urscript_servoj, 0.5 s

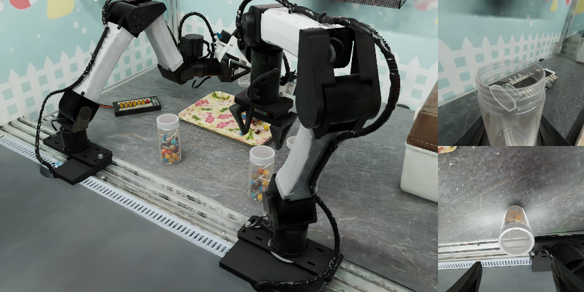R joints 50 68 62 -82 0 55, 117 -170 165, 2 2 -100, -10 -99 -2, 78. L joints -9 134 68 60 34 2, 552 133 97, 74 -67 -9, -67 -74 2, 52. Camera -550 -517 629, 69 47 -55, 56 -83 0
servoj([0.8660, 1.1816, 1.0749, -1.4334, 0.0031, 0.9531]) # right
rq_move(42) # right
servoj([-0.1486, 2.3403, 1.1886, 1.0555, 0.5936, 0.0331]) # left
rq_move(112) # left

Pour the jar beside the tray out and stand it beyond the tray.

servoj([0.8669, 1.1921, 1.0087, -1.3651, 0.0005, 0.9540]) # right
servoj([-0.1495, 2.3824, 1.1945, 1.0914, 0.5912, 0.0370]) # left
rq_move(145) # left
